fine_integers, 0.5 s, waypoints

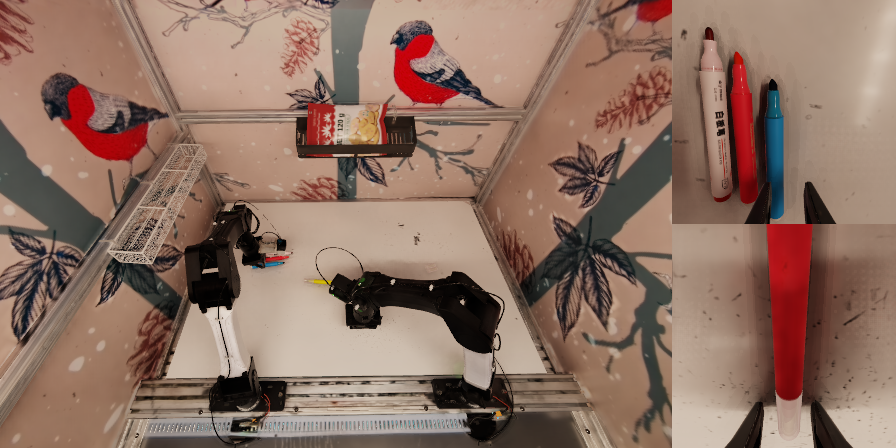R 188 -17 13, -1 -2 -100, 1 -100 2, 33. L 404 327 41, 1 -18 -98, -99 -14 2, 22. Camera -118 64 881, 64 0 -77, -1 -100 0
18780,-1701,1341,31231,206,-99,3347,40419,32742,4068,22720,-19709,1851,2234

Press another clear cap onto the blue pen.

19149,-2075,5795,31207,1362,-87,3394,40415,32741,4072,22699,-19735,1853,2160
